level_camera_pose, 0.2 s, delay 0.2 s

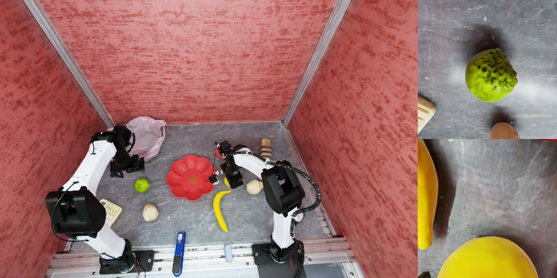R 113 827 391, 1 100 0, -36 1 93, 85. L -340 705 363, 0 100 -2, 97 0 26, 89. Camera 865, 0 78 62, 100 0 0
R528707348501600500464501593085 L415676341500600498597500526089

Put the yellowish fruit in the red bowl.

R528707348501600500464500593025 L415676341500600498597500526090
